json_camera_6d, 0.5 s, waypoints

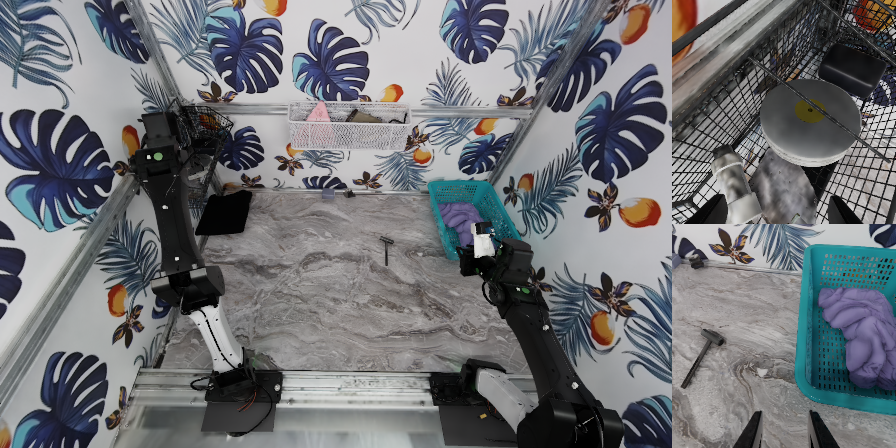R 373 73 812, -12 -36 93, 99 -11 8, 27. L -424 -154 751, -45 -13 88, 83 -43 35, 58. Camera 881, 1 -63 -78
{"right": {"position": [0.373, 0.073, 0.812], "rotation": [-0.068, -0.927, -0.368, 0.991, -0.105, 0.083], "gripper": 0.027}, "left": {"position": [-0.424, -0.154, 0.751], "rotation": [-0.337, -0.891, -0.304, 0.829, -0.434, 0.353], "gripper": 0.058}}

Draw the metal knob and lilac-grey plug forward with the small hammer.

{"right": {"position": [0.373, 0.073, 0.812], "rotation": [-0.067, -0.928, -0.367, 0.991, -0.105, 0.082], "gripper": 0.028}, "left": {"position": [-0.354, -0.173, 0.719], "rotation": [-0.205, -0.888, -0.412, 0.895, -0.340, 0.288], "gripper": 0.059}}
